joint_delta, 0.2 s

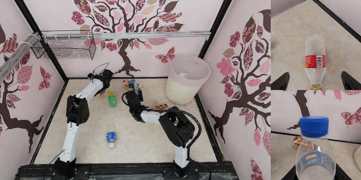R joints 40 109 62 30 41 1, 457 -63 185, 98 -4 -22, 0 -98 18, 53. L joints -19 143 130 -60 -41 -63, 551 237 103, 42 56 -71, 79 -62 -2, 89. Camera -115 -58 887, 63 -1 -77, -2 -100 -1

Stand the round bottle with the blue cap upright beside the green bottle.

R532576507701527480489 L500500500500500500501
